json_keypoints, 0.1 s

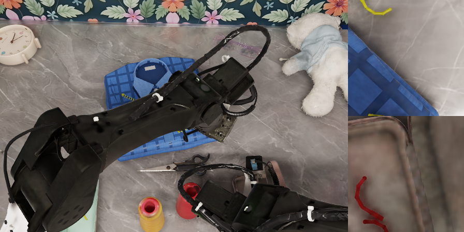R 182 -192 28, 39 -34 -86, -10 -94 33, 14. L 378 -99 52, 35 -21 -91, -55 -84 -2, 3. Camera 1 -3 702, 52 -1 -85, 0 -100 1
{"right": {"points": [134.9, -151.4, 130.6, 183.5, -175.9, 22.3, 180.1, -208.3, 33.6]}, "left": {"points": [336.1, -73.8, 162.2, 371.6, -108.3, 52.3, 383.9, -89.5, 52.7]}}

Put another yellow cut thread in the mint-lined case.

{"right": {"points": [135.0, -151.5, 130.6, 183.7, -176.6, 22.6, 180.4, -208.1, 33.6]}, "left": {"points": [307.2, -43.0, 205.5, 336.7, -68.0, 91.4, 348.4, -51.1, 92.6]}}
